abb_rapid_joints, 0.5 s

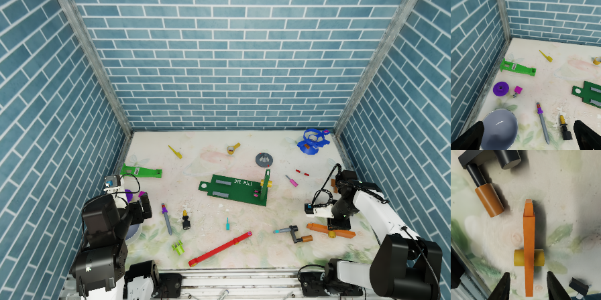R joints -10 74 47 -64 0 -87, 190 -338 86, -1 1 -100, 97 -23 -1, 38. L joints 13 29 55 -57 1 0, 187 342 296, 84 16 -52, 19 -98 1, 95. Camera -126 62 903, 64 -1 -77, -1 -100 1
T_ROB_R: MoveAbsJ [-10.2,74.2,47.5,-63.6,0.0,-87.0], vmax, fine, tool0;
T_ROB_R: g_MoveTo 38.0;
T_ROB_L: MoveAbsJ [12.5,28.8,54.7,-56.9,1.4,0.3], vmax, fine, tool0;
T_ROB_L: g_MoveTo 95.0;

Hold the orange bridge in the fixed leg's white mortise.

T_ROB_R: MoveAbsJ [-10.2,76.9,39.2,-51.7,0.4,-86.6], vmax, fine, tool0;
T_ROB_R: g_MoveTo 37.9;
